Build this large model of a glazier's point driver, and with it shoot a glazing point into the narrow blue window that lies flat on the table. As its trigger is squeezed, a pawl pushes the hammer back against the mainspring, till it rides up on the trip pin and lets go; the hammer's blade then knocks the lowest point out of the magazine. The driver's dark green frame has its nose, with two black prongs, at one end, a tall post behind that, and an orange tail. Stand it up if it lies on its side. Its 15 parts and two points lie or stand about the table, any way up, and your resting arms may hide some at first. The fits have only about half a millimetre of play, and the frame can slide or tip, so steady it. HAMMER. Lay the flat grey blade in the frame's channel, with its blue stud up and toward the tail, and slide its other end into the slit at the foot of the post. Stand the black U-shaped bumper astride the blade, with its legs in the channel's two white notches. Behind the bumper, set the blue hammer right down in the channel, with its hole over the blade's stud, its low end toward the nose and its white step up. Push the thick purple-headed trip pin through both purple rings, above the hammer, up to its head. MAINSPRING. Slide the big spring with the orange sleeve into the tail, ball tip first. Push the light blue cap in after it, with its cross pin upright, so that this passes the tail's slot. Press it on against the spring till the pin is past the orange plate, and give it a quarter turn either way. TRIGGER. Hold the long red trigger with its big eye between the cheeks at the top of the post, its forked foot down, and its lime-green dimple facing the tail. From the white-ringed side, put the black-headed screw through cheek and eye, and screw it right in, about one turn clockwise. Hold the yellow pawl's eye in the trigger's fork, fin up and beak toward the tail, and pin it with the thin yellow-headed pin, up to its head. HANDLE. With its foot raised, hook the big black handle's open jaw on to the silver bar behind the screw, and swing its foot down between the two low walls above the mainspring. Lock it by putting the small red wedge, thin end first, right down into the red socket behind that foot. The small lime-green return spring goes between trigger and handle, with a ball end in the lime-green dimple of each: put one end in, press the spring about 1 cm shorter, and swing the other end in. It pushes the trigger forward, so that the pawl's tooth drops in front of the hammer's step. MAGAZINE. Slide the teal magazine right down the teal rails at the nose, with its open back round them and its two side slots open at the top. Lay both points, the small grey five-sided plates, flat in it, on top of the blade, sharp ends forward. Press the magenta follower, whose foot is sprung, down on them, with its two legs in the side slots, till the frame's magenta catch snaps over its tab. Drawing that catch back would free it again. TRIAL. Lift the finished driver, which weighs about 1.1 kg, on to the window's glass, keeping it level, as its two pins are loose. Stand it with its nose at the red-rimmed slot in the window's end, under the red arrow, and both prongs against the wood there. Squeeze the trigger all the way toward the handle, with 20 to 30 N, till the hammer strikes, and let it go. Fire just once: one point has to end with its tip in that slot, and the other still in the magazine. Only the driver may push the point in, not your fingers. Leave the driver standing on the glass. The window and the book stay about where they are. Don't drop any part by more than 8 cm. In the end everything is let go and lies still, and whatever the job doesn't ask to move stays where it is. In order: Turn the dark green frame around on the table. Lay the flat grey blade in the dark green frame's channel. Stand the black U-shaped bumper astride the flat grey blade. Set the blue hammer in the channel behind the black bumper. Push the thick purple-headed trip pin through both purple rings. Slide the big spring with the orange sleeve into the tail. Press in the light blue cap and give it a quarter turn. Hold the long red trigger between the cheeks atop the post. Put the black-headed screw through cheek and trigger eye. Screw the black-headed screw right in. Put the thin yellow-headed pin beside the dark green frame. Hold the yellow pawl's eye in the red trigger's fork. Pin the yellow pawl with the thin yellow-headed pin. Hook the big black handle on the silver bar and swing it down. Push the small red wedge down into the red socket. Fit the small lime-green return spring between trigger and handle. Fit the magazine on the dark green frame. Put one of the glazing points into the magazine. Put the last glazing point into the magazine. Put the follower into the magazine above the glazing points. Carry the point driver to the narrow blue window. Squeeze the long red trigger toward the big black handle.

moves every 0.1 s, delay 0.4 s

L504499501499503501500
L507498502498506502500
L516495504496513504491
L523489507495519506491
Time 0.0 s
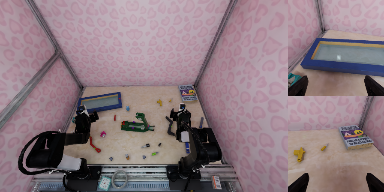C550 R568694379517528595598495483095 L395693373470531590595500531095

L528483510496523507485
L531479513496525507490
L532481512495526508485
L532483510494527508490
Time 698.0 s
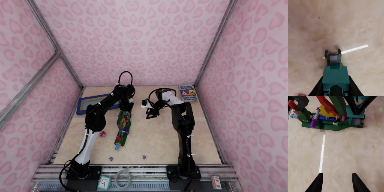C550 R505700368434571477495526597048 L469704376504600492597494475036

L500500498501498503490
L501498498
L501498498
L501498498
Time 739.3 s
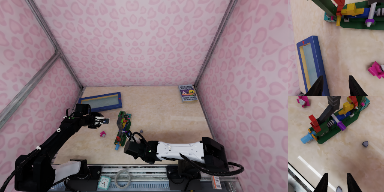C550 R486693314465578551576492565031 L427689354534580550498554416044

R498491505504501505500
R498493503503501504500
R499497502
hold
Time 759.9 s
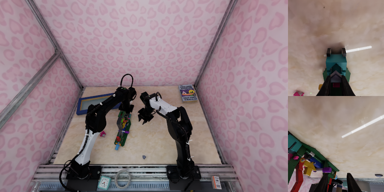C550 R495702355464591480576516437031 L468707374497600491598501479019

hold
L500503500
L501506500501500499490
L501508501502500499490
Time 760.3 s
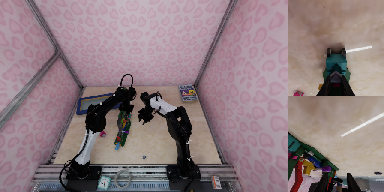C550 R495702355464591479576515437031 L468708374497600491598501479019

L502506502503500499490
L503498505504500498490
L503497504504500498490
L502497504503500498490
L502497504503500498490
L503497504
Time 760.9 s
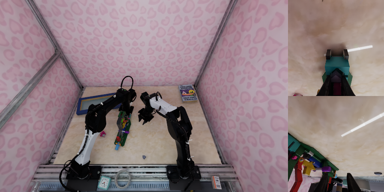C550 R495702355464591479576515437031 L467711373496599490598501479019

L502497504
L502497503
L502498502
L501496501
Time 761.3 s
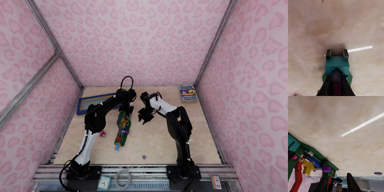C550 R495702355464591479576516437031 L467711373497600491598501479019

L500496500
L500496499
L500497499
L500497500
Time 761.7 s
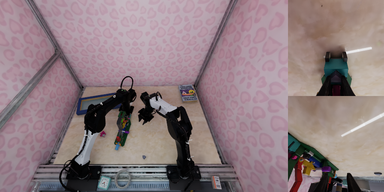C550 R495702355464591479576516437031 L468711374498600493598500479019

hold
hold
hold
L500499499
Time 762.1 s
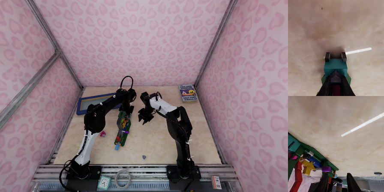C550 R495702355464591479576516437031 L468710374499600494598500479019

L500499498
L500499499
L500499499
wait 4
L500499500500500501514
L500499500500500501507
L500499500500500500505
hold
hold
hold
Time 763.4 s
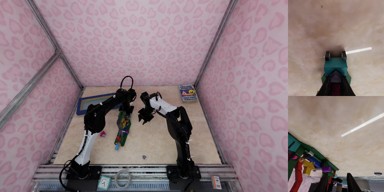C550 R495702355464591479576516437031 L468710373498600493598500479028

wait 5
R499501494501496500500 L499496501
R499502489503492499500 L499491501
R500503479505485498500 L499484504
R503505470506480497500 L498478507501500499500
R504503463508475497500 L496480516503500495500
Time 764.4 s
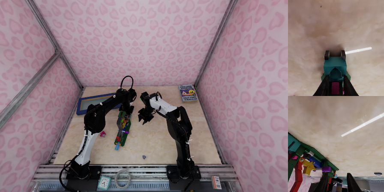C550 R495702355464591479577516438031 L468710373498600493598500479026

R505497464510473498500 L493488522504501491500
R505494469512474499506 L490493532506501487500
R505494471511475499506 L492491541509502483500
R505496477509480499500 L498490538510503484500
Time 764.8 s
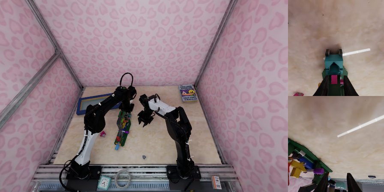C550 R496706348470592475586514451031 L470703376501600498598499478026

R506498477509480499500 L502486541513505482500
R506499475509479499500 L505483544515506481500
R506498478508482499500 L506484539513505483500
R505497476509480499500 L497484523511508485500
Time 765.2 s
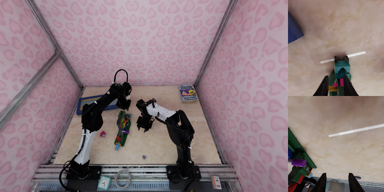C550 R496706339477595477595517475037 L464702385511599502598490481026

R505498475510478499500 L490488506508512488500
R507499473509478498500 L485494486504515492500
R506498475508479499500 L483495477503516494500
R506499479508482499500 L483496472502516496500
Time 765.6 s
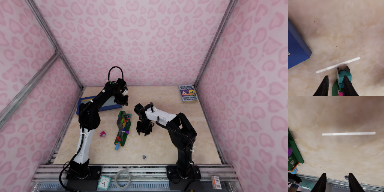C550 R497707333483596479598516493037 L462698394524596511595479477026

R506499485507487499500 L490498480502513497500
R506499484507487499500 L489500480502513497500
R505498483507486499500 L486503476501514498500
R506499480507484499500 L480505467499515499500
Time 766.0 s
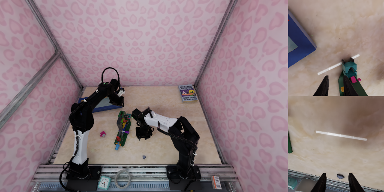C550 R498707325488598482598514515037 L455697386529595506591475467026

R505498484506487499500 L485502478500512498500
R506499484506487499500 L486501476499512498500
R507500484506486499500 L484503472498513498500
R507500480506484499500 L480506462496515499500
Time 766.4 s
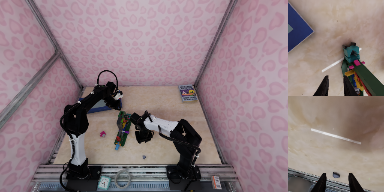C550 R498708320492599485595512530037 L449697376529596502587475457026

R506499484506488499500 L484504470497512499500
R506499485506488499500 L484503470497512499500
R506500485506487499500 L485504469496513499500
R507500484506487499500 L482506466495512500500
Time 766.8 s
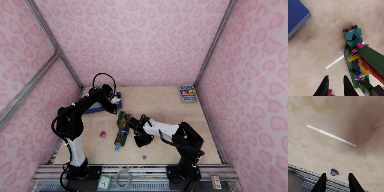C550 R498709314495599488590510543037 L443696368528596498582475449026

R507500485506488499500 L483506469495511500500
R506499490505492500500 L488506478496509500500
R506499489505491500500 L490506481496508500500
R506500488505490500500 L491507483496507500500
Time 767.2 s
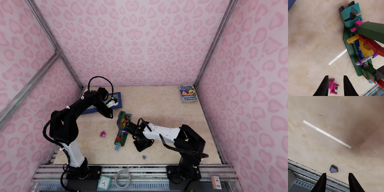C550 R499709310497600492584507554037 L438695359527596493577475441026

R507500486505488499500 L491507482496506500500
R506500487505489499500 L491506484496505500500
R506500490505491499500 L492505485497505500500
R506499493504494500500 L494506489497504499500
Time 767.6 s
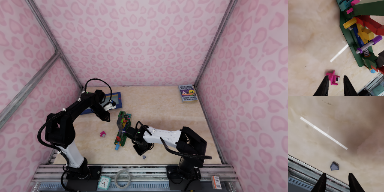C550 R499709306498600495578504562037 L435695354526596490572474436026

R507499494504494500500 L496506491496503499500
R507499493504494500500 L498506493496502499500
R507500491504493500500 L499506494496501499500
R506500492503494500500 L499506495497501499500
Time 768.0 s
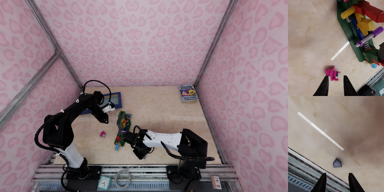C550 R499710303500600498572502570037 L433695350525596489570474433026

R506499496503496500500 L499507495497501499500
R506499498502498500500 L499506495497501499500
R506499499 L500505496
R506499498 L501503498
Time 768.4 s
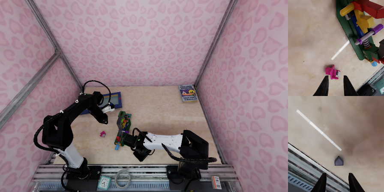C550 R500710301500600499567500574037 L432695350525596488569474433026

R506499498 L501503498
R504499499 L501503499
R503499499 L501503499
L501502500
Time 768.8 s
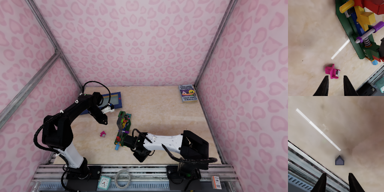C550 R500710300500600500567500574037 L432696349525596487569473432026

L501502500
hold
hold
hold
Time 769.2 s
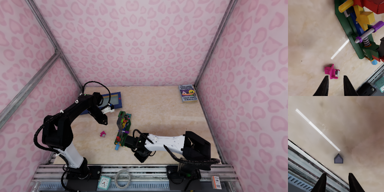C550 R501710300500600501566499575037 L432696349525596486569472433026

hold
R500507501
R501513502
R500512502
R499513503
R497513503
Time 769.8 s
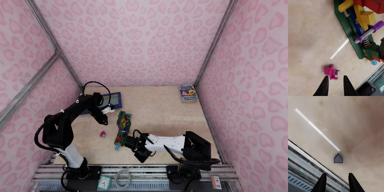C550 R501710300500600501566499575037 L432697349525596486568472433026

R498516502
R498513502
R499513502
R498513502
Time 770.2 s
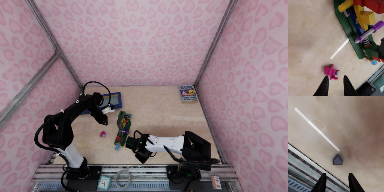C550 R502713300499600501566499576037 L432697349525596486568472433026

R499514502
R500515502
R500513502
R500510502
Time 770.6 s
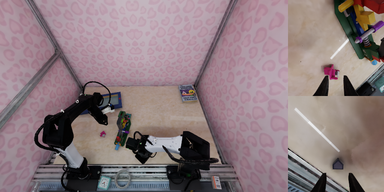C550 R502715300499600502565499576037 L432697349525596486568472433026

R499507502
R499506502
R500506502
R500505502
